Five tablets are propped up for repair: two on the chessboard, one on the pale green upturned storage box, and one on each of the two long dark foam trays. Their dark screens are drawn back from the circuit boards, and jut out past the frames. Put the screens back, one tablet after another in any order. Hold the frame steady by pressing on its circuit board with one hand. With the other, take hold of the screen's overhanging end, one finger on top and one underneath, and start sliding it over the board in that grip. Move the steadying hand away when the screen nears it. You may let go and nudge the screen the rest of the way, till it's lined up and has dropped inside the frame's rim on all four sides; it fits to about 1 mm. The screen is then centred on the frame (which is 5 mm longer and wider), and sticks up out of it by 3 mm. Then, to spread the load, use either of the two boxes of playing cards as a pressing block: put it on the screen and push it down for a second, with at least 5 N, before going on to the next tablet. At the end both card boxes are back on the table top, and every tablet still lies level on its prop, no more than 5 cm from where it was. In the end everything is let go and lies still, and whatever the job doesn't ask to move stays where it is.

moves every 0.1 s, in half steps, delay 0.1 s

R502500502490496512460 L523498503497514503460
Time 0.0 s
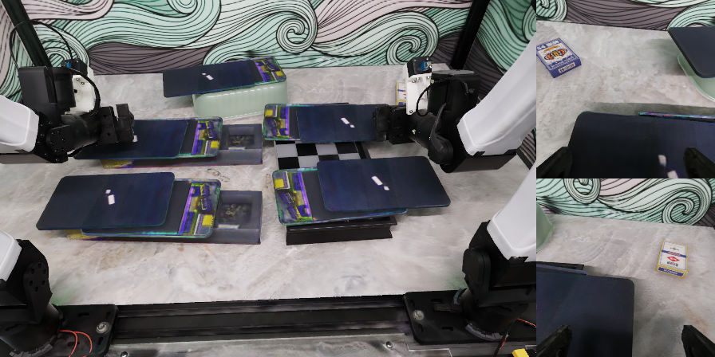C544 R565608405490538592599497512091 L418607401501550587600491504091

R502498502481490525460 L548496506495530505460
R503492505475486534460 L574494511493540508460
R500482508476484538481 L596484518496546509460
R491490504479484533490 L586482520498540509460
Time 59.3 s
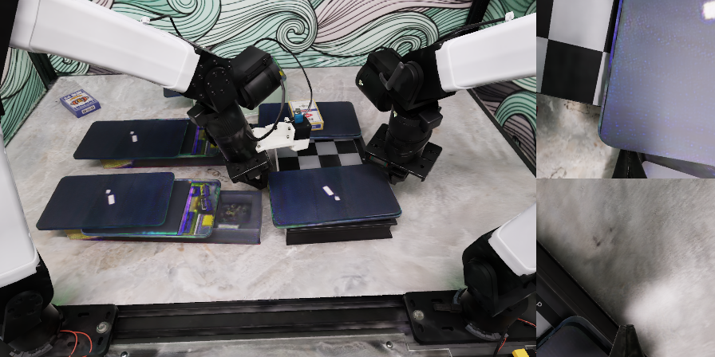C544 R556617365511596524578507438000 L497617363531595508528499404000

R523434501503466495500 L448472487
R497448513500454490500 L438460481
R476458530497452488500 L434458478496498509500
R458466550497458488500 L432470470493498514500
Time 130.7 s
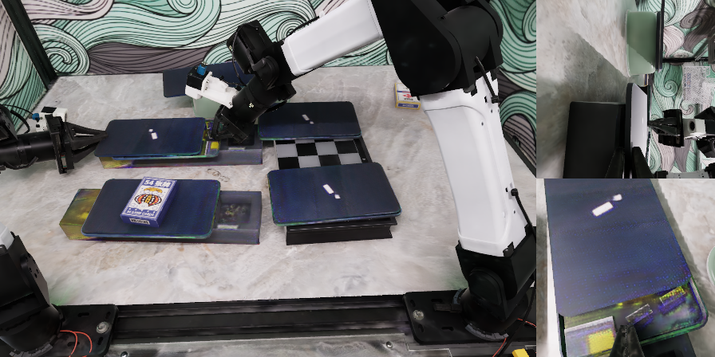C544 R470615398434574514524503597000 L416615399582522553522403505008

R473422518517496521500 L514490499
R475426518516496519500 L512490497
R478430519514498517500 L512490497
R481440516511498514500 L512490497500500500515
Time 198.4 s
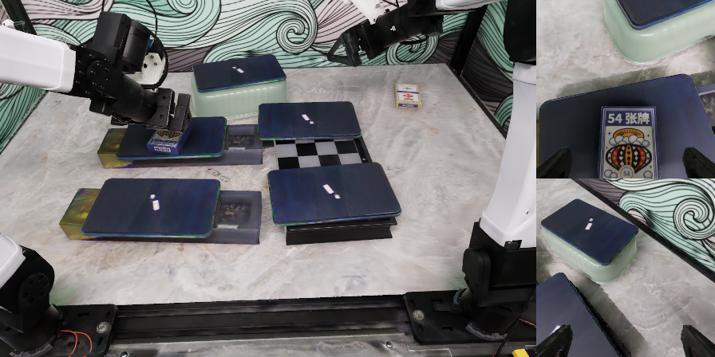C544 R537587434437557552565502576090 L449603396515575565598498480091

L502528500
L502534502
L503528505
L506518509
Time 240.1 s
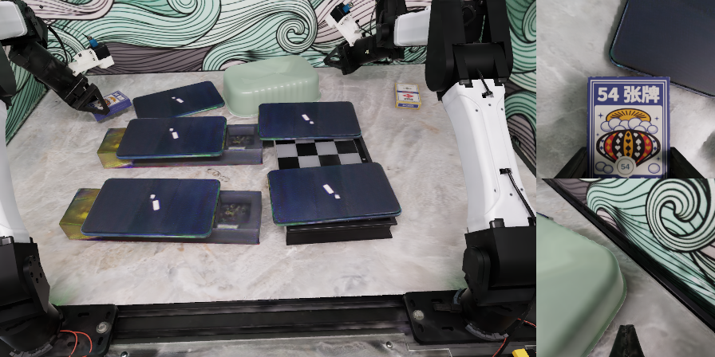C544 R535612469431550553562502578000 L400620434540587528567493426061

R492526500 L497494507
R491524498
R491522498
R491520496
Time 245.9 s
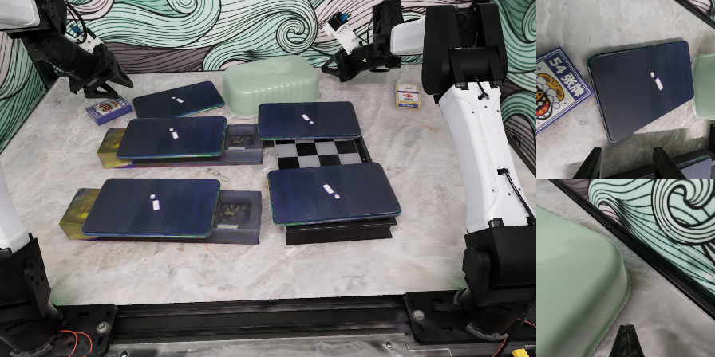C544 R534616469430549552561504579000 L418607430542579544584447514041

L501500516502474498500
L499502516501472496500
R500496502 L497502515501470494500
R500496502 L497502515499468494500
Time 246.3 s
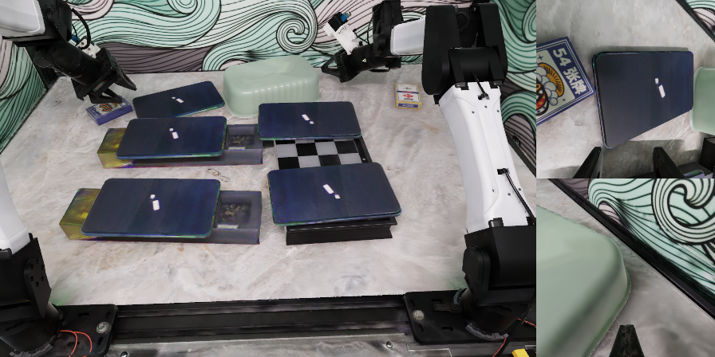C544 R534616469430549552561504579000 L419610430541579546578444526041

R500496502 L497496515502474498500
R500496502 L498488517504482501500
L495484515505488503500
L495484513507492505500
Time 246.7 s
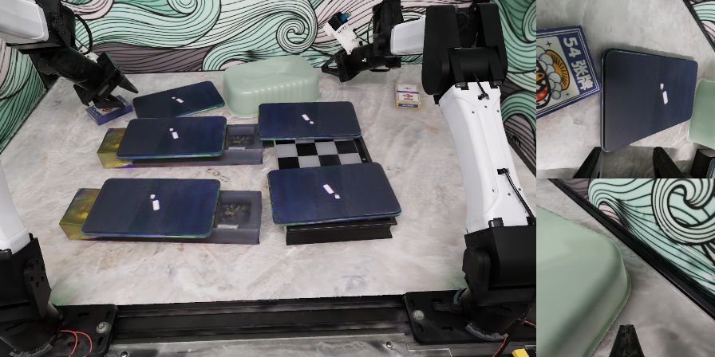C544 R534616469430549552561504579000 L420612430540578548573441536041

L494484511506494507500
L494486511506496507500
L496486509506498507500
L497490507505500505500
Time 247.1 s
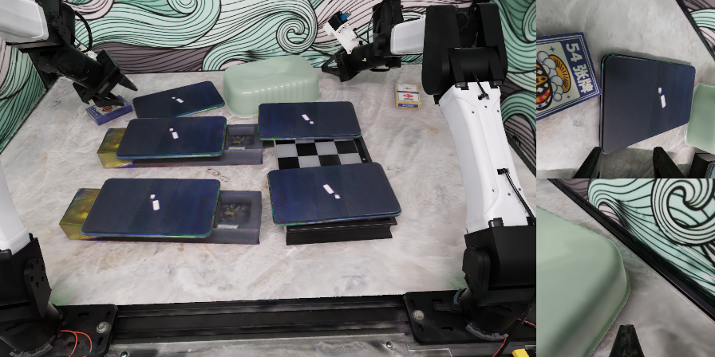C544 R534616469430549552561504579000 L419611431538578550572442537041

L497494505
L498498502
hold
hold
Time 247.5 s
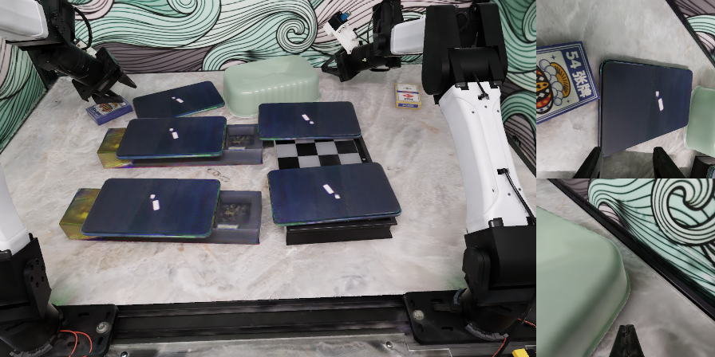C544 R534616469430549552561504579000 L419610432536578552573442536041

hold
R489504498 L501524504
R481508496 L500542510
R478510494 L500548510
R474514493 L501562506
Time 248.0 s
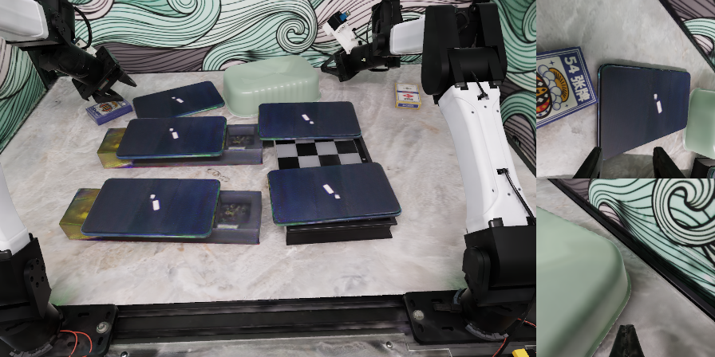C544 R533616469430549552561503579000 L419609433536577554573442534041

R478518493 L504574499492500500500
R482516494 L505578495489500498500
R487514495 L505572495491500498500
R491510496 L505562497491500498500
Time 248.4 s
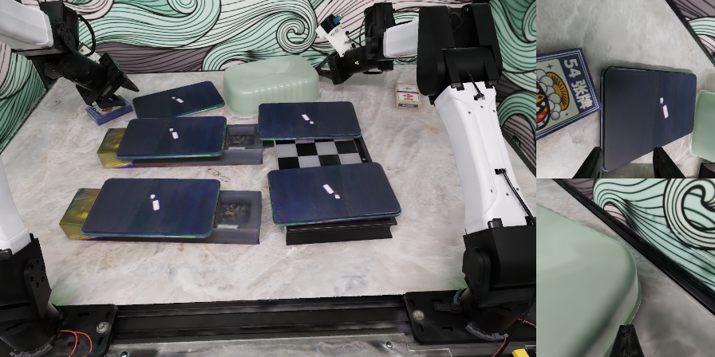C544 R529618468430549551560503580000 L419614434536576554574442534041

R493508497 L506558499494500499500
R496506499 L508558498492500500500
R498506498 L507556496491500498500
R495506497 L507556494491500498500
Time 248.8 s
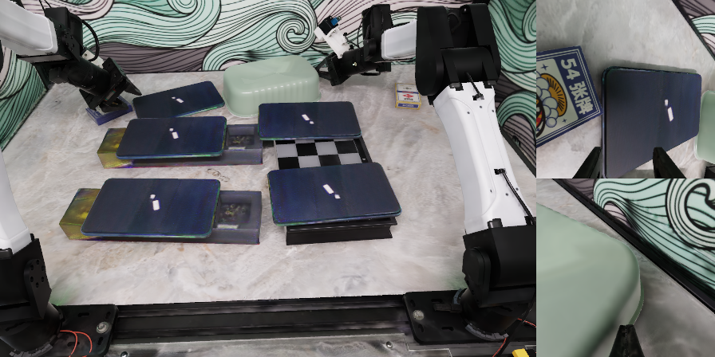C544 R529618468430549552561503579000 L420616434536576554574442533041

R495508495 L507556494491498498500
R495508495 L507552494489498498500
R495506497 L505550495489498498500
R496504499 L503546493489498496500
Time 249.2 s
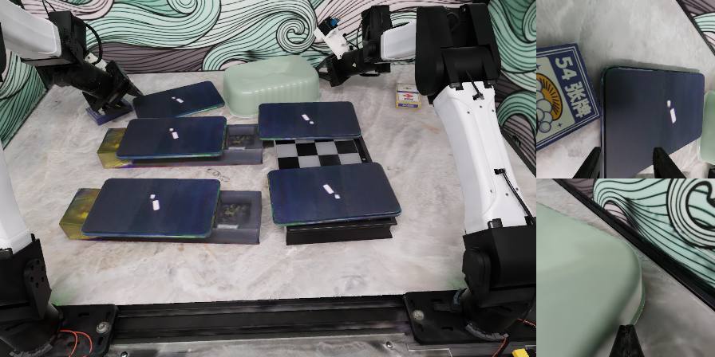C544 R528618467430549552561503579000 L421618435536576554574442533041

R498504498 L501542494491498496500
R498504498 L501542494491498498500
R498504498 L501542494491498498500
R498504498 L500538492491498498500
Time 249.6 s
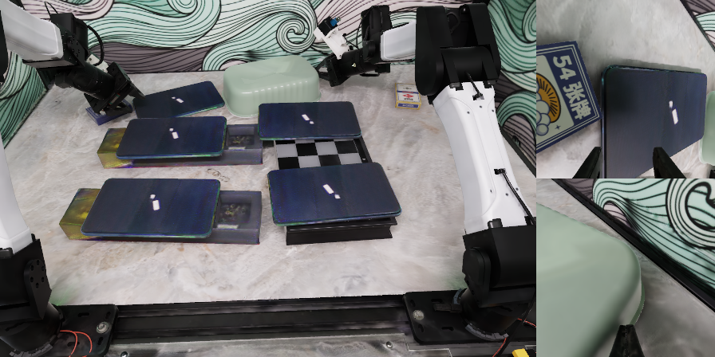C544 R528619468430549552561503579000 L421620435536576554574442533041

R497504497 L500526492493500497500
R497502497 L499510496
R497502497
hold
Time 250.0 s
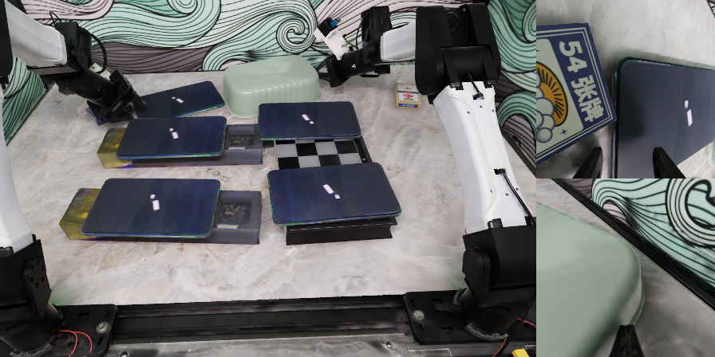C544 R528619467430549553562503579000 L421624434536578552574442536041

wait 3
L506502501
L511506502
R493500497 L515506503
R491500498 L517506504
R491502496 L517506504
R489502496 L521506504
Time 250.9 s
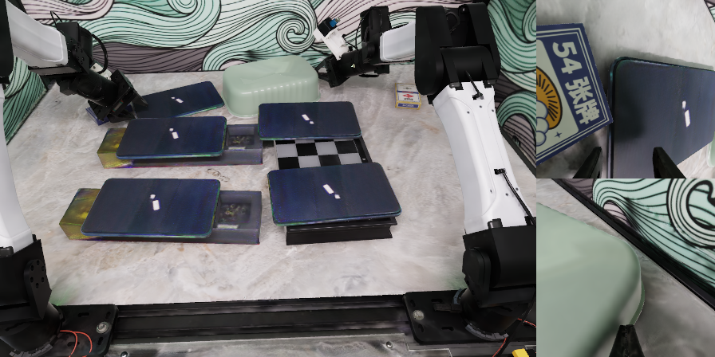C544 R528619467430549552562503579000 L422624434536577552573442535041

R489502496 L523506503
R487502497 L526506505
R487502497 L526506505
R489502494 L525506503
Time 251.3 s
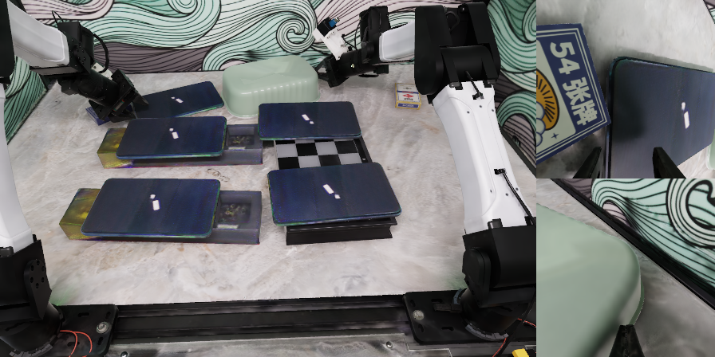C544 R528619467431549553562503578000 L422624435536577553573442536041

R489502494 L525506501
R489502494 L525506501
R487502495 L523506501
R489502494 L523506501
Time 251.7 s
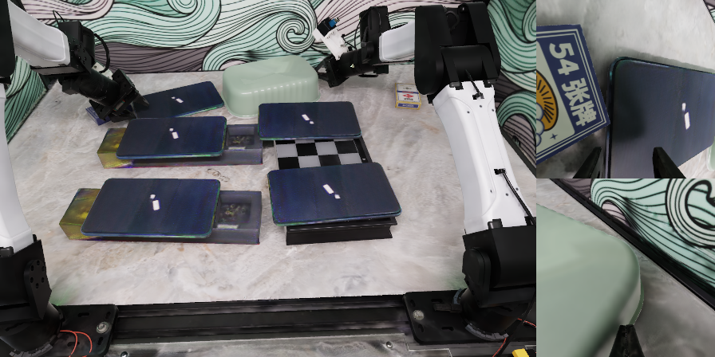C544 R528619467431549553563503578000 L422624435535577553573442536041

R489502494 L523506501
R489502494 L520504500
R489502494 L520506498
R489502494 L520504496
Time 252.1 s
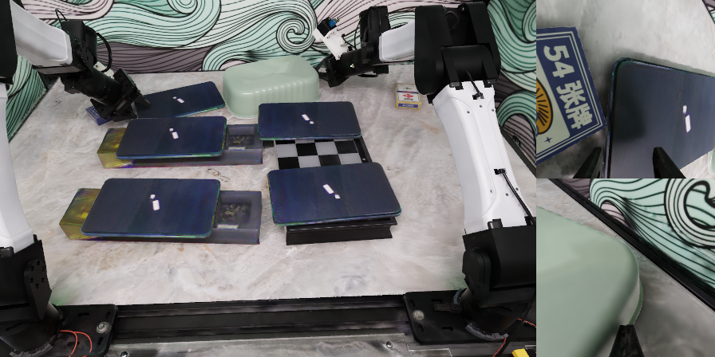C544 R528619468432549554563502578000 L422624435534578553574443536041

R489502494 L518504496
R489502494 L518506496
R489502494 L518504496
R490502494 L518504496
R490502494 L518504496
R490502494 L518506496
R490502494 L518504496
R490502494 L518504496
R491502496 L518504496
R491502496 L518504496
R491502496 L518504496
R493500495 L518504496
R493502495 L518504496
R493502495 L518504496
R493500495 L518504496
R493502495 L518504496
R493500495 L518506496
R493502495 L518504496
R493502495 L518504496
R493502495 L518504496
R495502497 L520504496
R495502497 L520504496497504497500
R495500497 L520504496497504497500
R495502497 L520504496497504497500
R495500497 L520504496497504497500
R495502497 L520504496497504497500
R495500497 L520504496497504497500
R495500497 L520504496497504497500
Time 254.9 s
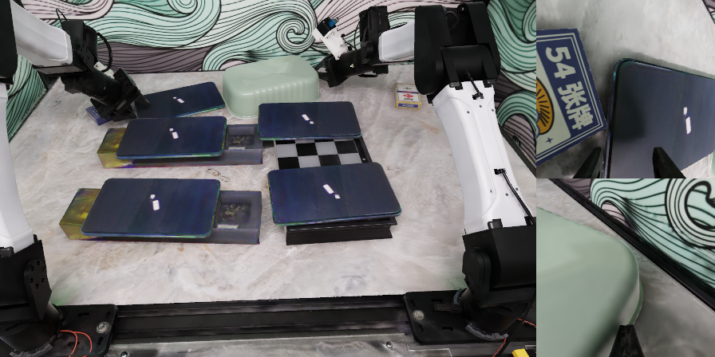C544 R528619468432549554563502578000 L422624436533578553574444537041

R495502497 L522500497497504497500
R493502495 L526494498497504497500
R491502496 L528484498499506494500
R491502496 L528474498499506494500
R491502496 L528474498499506494500
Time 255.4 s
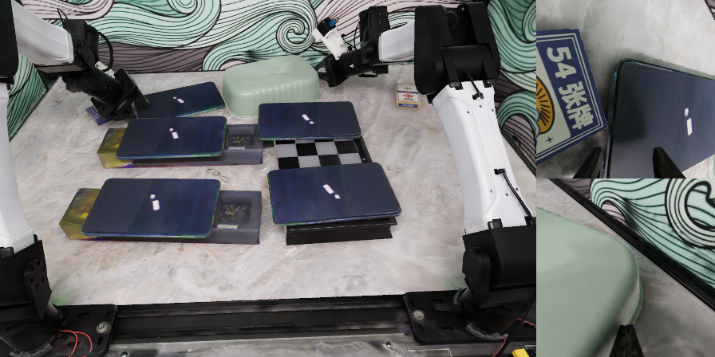C544 R528619468431549554563502578000 L422624436532579553574445538041

R491502496 L530466498501506494500
R493502497 L531458501502508491500
R495502497 L533452501504508491500
R497502497 L535450503504510491500
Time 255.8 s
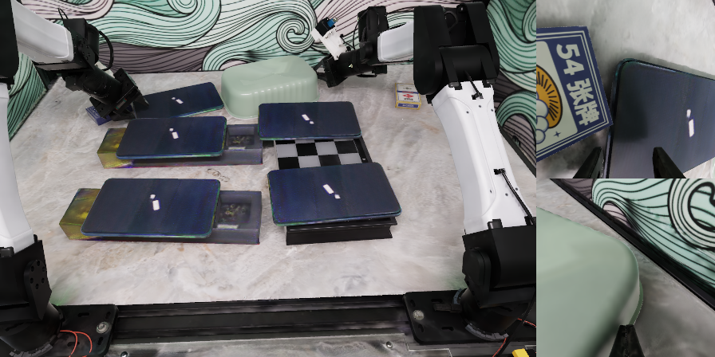C544 R527619467431549553562503578000 L421624435530581551574447541041

L536444506508510490500
L537438508508510490500
L537432510510510490500
L537430512512510489500
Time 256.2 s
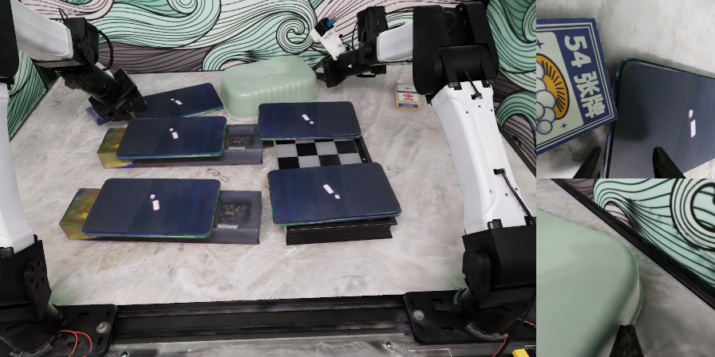C544 R526619467431549553562503578000 L421624434529583548574449543041

L536430515514510489500
L536432517516510488500
L537432519516510488500
L537432519516510488500
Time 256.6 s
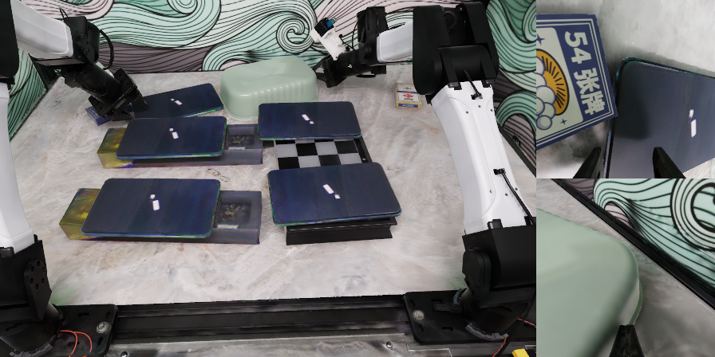C544 R526619467431549553562503578000 L421624433529583547575449543041

L537432519516510488500
L535434519516510490500
L534438517518510490500
L534438517518510490500
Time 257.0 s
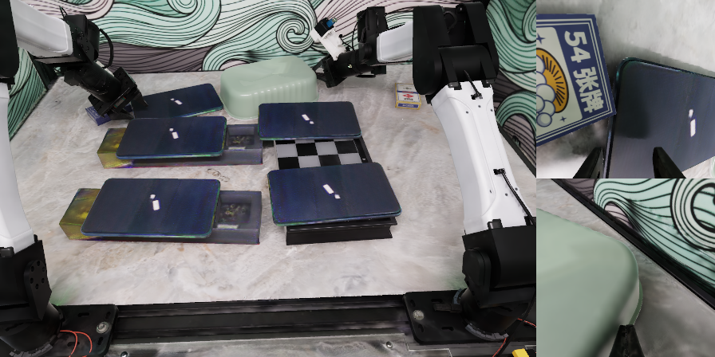C544 R526619467431549553562503579000 L421623433530584546574450544041

L535440519518510490500
L535440519518510490500
L535440519518510490500
L534440517518510490500
L534440517518510490500
L535440519518510490500
L535440519518510490500
L535440519518510490500
R500500500 L500500500500500500500
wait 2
L502496502
L509494502
L513492503
L514484507
L514476509
L515468513
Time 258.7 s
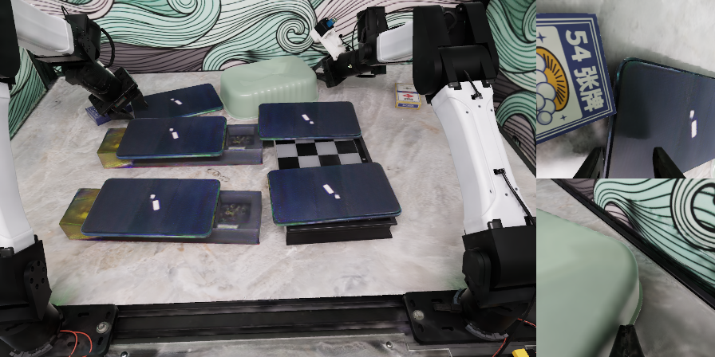C544 R526619467431549553562503578000 L421623433528585545575451545041

L516462517503502497500
L516460519505504497500
L514460519507504494500
L514466519509504494500
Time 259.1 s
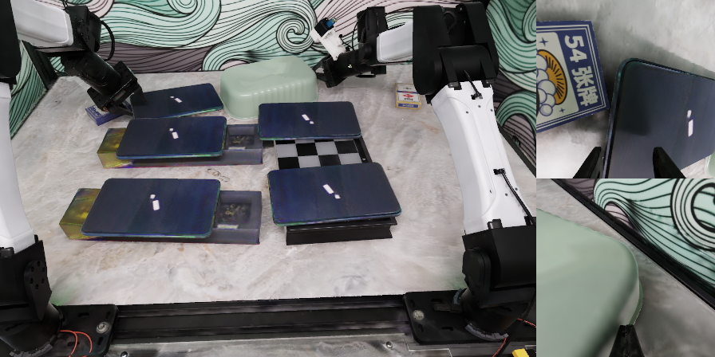C544 R526619467431549553562503579000 L422620433527586544575453547041

L516474517509504494500
L516480515509504494500
L516480515509504494500
L516480515509504494500
L516480517509504494500
L516480515509504496500
L514482515509504496500
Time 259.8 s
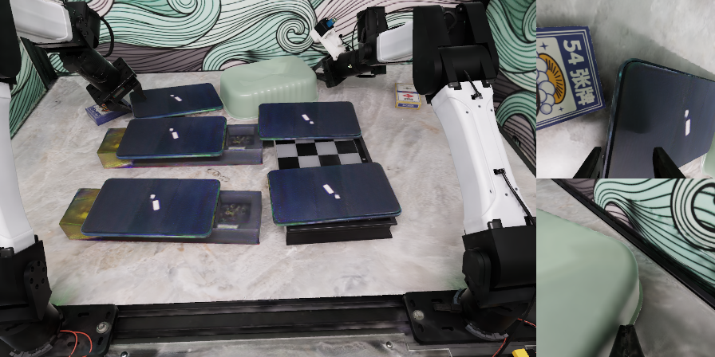C544 R526619467431549553562503579000 L422618433527586544575453547041

L516484515509504496500
L516484515509504496500
L514484515509504496500
L513484514509504496500
L516484515509504496500
L513484514507504494500
L514484515509504496500
L516484515509504496500
L515484513507504494500
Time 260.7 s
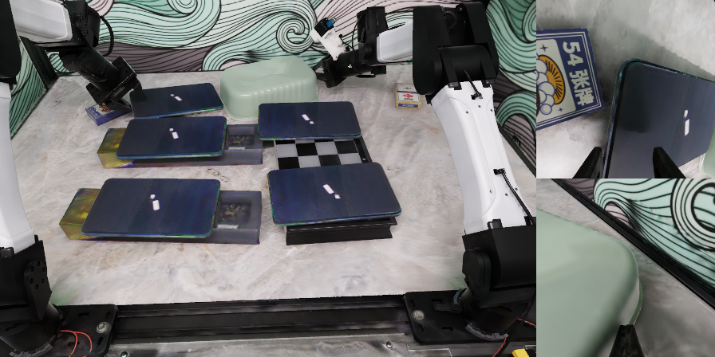C544 R526619467431549553562503579000 L421618434527586544575453547041

L515486513507504494500
R498500500 L514482515507504496500
R496500499 L516480515507504496500
R491500498500498500500 L516478515507504494500
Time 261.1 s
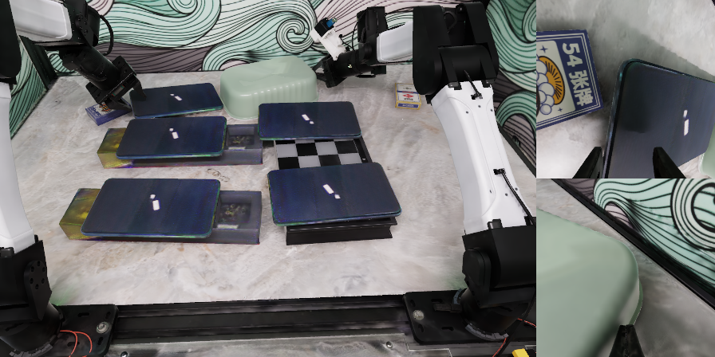C544 R526619467431549553562503579000 L421617434527586544575453547041

R487500497 L515480513507504494500
R480500494 L511484512507504494500
R474500493500496500500 L504488509507502494500
R469500490500494500500 L498488511505500495500
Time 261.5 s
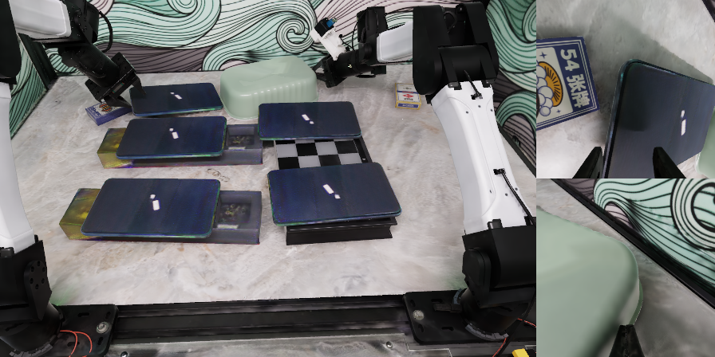C544 R526619467431549553562503578000 L421616435527585545575452546041

R463500488502492500500 L492488510505500495500
R458500487502492500500 L486488511507498494500
R456500485502492500500 L483492508505498495500
R460500486500492500500 L489494506505498495500
R465500489500494500500 L491494506505500495500
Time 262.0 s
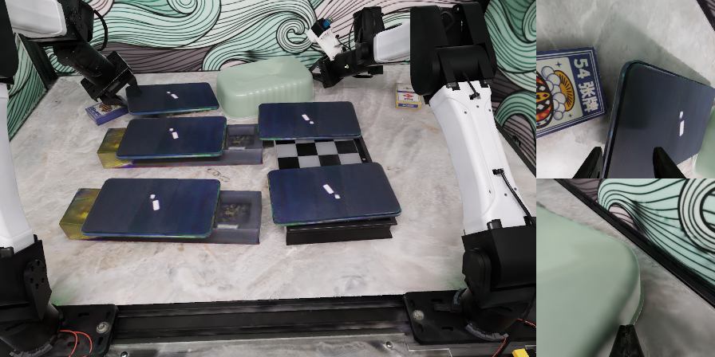C544 R524619466430549552561503579000 L419615435526585546574452548042

R469500490502494500500 L493494506505500495500
R471500490 L495494505505500495500
R474500491 L495494507505500495500
R476500493 L497494507505500495500
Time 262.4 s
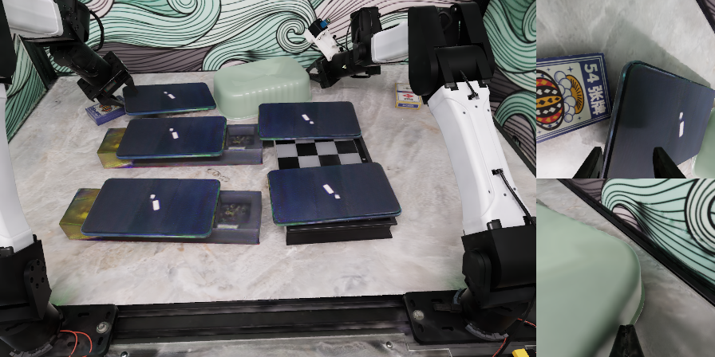C544 R522619466429549551560503580000 L417615435525585546573452549042

R478500493 L499494506505502495500
R480500492 L501494506505502495500
R480500494 L501494506505502495500
R480500494 L503494505505502495500
R480500494 L503494505505502495500
R480500494 L503494505505502495500
R480500494 L503494505505502495500
R480500494 L503494505505502495500
R480500494 L503494505505502495500
R480500494 L503494505505502495500
R480500494 L503494505505502495500
R480500494 L501494506505502495500
R480500494 L503494505505502495500
R480500494 L503500503505502495500
R480500494 L503504503505502495500
R480500494 L502510502505502495500
R480500494 L504514499505502495500
R482500494 L505518497503502495500
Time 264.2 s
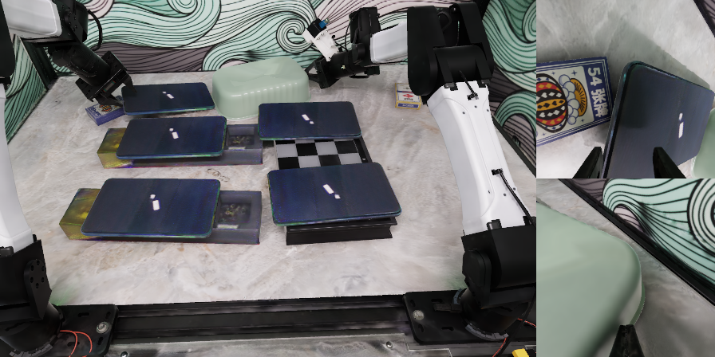C544 R522619466429549551560503580000 L416615435525585547573452549042

R482500494 L505518497
R482500494 L507512496
R482500494 L507512496
R489500496 L501512494
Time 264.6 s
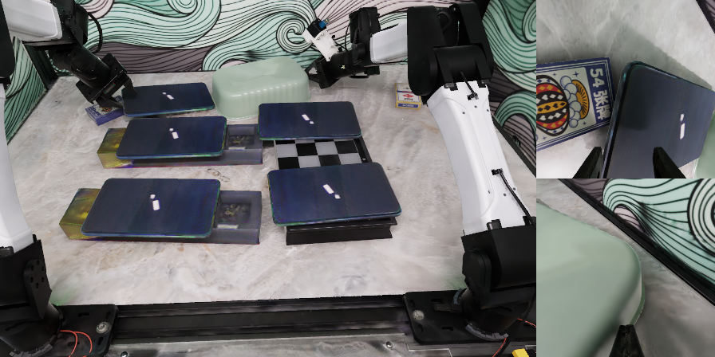C544 R521619466429549551560503580000 L416616435525585547573451549042

R496500499500500500500 L494510491
R496500499 L488510490
R493500497 L483508489
R494500499 L479508486
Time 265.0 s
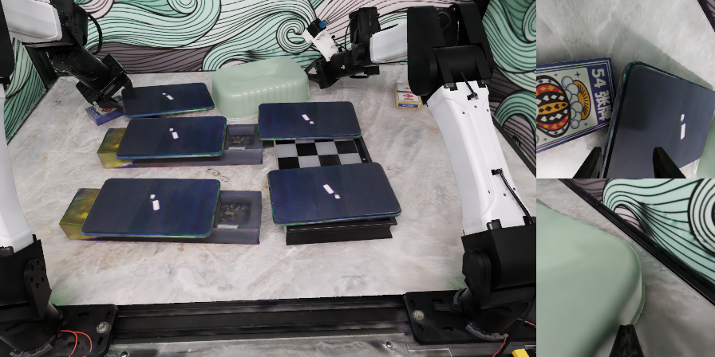C544 R521619466429549551560503580000 L416617435525584547572451549042

L481508486
L481508486
R507500503 L480508484
R509500504 L480506484
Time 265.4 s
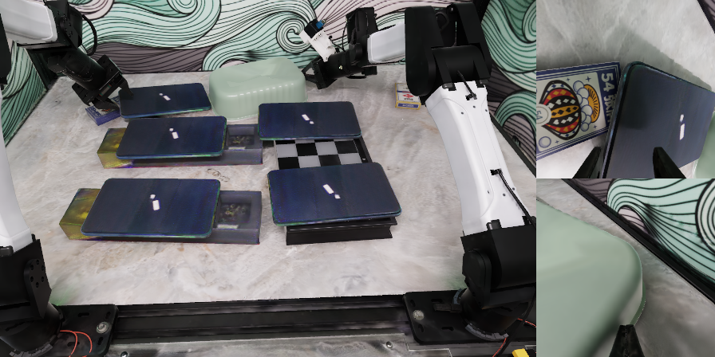C544 R520619465428549550559504581000 L414617435526584548572450549042

R509500504 L480508484
R509500504 L482508483
R509500504 L482508485
R509500504 L482508485
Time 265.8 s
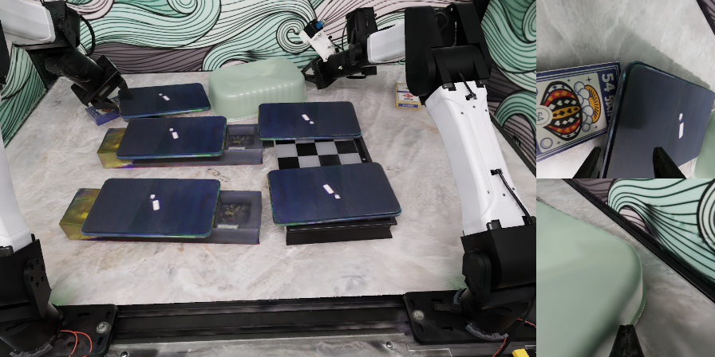C544 R519619465428549549558504581000 L413617435527583548572449548042

R509500504 L482506485
R509500504 L482506485
R509500504 L482506485
R509500504 L485502489
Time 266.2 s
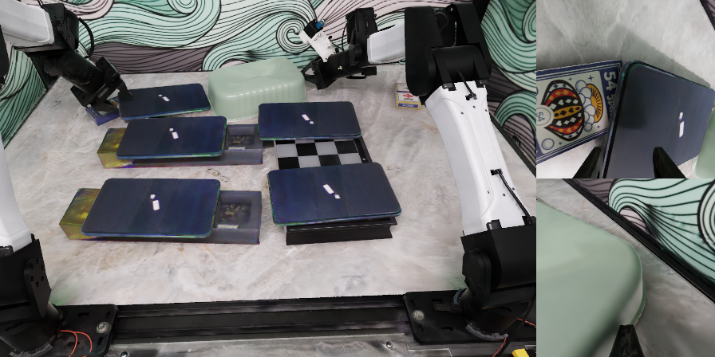C544 R519619465428548549558504581000 L413618434529583548572448546042

R509500504 L485502489
R509500504 L486502491497496505500
R509500504 L486502493497496505500
R510500506 L486504493497496505500
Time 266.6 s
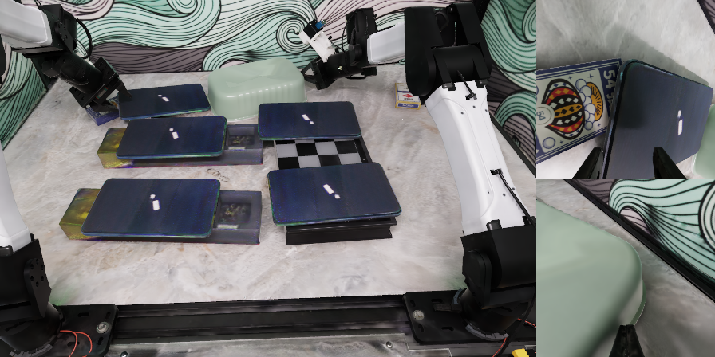C544 R519619465428548549558504582000 L413618434530582548572447545042

R510500506 L489504494497496505500
R510500506 L489504494497496505500
R510500506 L489504496497496505500
R510500506 L489504498
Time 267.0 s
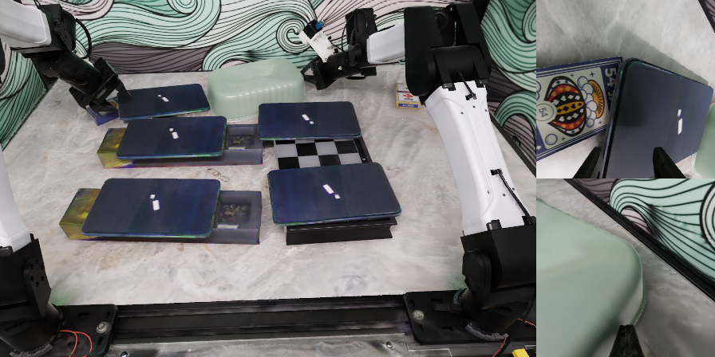C544 R519619464427548549558504582000 L413617433530582548572447545042

R510500506 L489504498
R510500506 L490504500
R510498506 L490502502
R510500506 L492502502
